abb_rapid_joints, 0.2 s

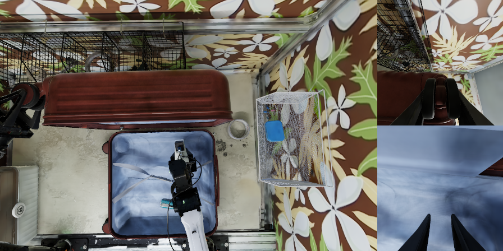R joints 15 92 53 -10 6 7, 404 -208 82, 64 8 -76, 11 -99 -1, 36. L joints -12 117 137 -19 29 -92, 549 109 483, 76 -65 -2, 2 0 100, 46. Camera 449 -241 933, 7 0 -100, -2 -100 0
T_ROB_R: MoveAbsJ [14.8,92.0,52.8,-9.6,6.1,7.0], vmax, fine, tool0;
T_ROB_R: g_MoveTo 35.9;
T_ROB_L: MoveAbsJ [-11.7,117.3,136.7,-18.5,29.3,-91.8], vmax, fine, tool0;
T_ROB_L: g_MoveTo 46.2;

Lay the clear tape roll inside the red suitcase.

T_ROB_R: MoveAbsJ [10.9,81.8,50.6,-17.5,6.3,7.4], vmax, fine, tool0;
T_ROB_R: g_MoveTo 36.0;
T_ROB_L: MoveAbsJ [-10.7,117.0,136.9,-18.8,27.8,-91.6], vmax, fine, tool0;
T_ROB_L: g_MoveTo 1.5;
